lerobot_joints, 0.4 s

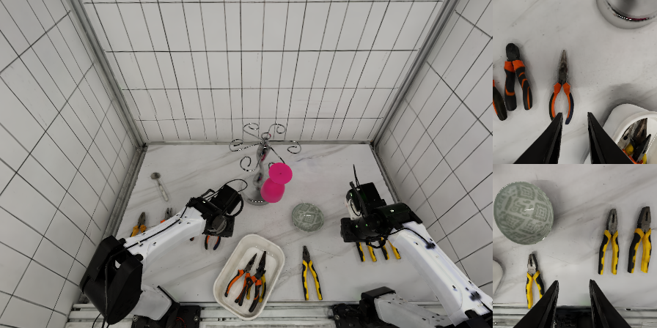R joints 13 61 53 -65 4 13, 210 -267 136, 29 0 -96, 0 -100 0, 39. L joints -37 82 56 -48 -11 -29, 254 149 94, 32 -2 -95, -13 -99 -3, 32. Camera -132 57 884, 65 0 -76, -1 -100 -1
{"right_j1.pos": 13.2, "right_j2.pos": 61.4, "right_j3.pos": 52.6, "right_j4.pos": -65.2, "right_j5.pos": 3.8, "right_j6.pos": 13.1, "right_grip.pos": 42, "left_j1.pos": -37.3, "left_j2.pos": 82.1, "left_j3.pos": 56.1, "left_j4.pos": -48.5, "left_j5.pos": -10.8, "left_j6.pos": -28.9, "left_grip.pos": 35}

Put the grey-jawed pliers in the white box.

{"right_j1.pos": 13.2, "right_j2.pos": 61.4, "right_j3.pos": 52.6, "right_j4.pos": -65.2, "right_j5.pos": 3.8, "right_j6.pos": 13.1, "right_grip.pos": 42, "left_j1.pos": -27.4, "left_j2.pos": 89.7, "left_j3.pos": 54.4, "left_j4.pos": -37.4, "left_j5.pos": -7.1, "left_j6.pos": -19.9, "left_grip.pos": 38}
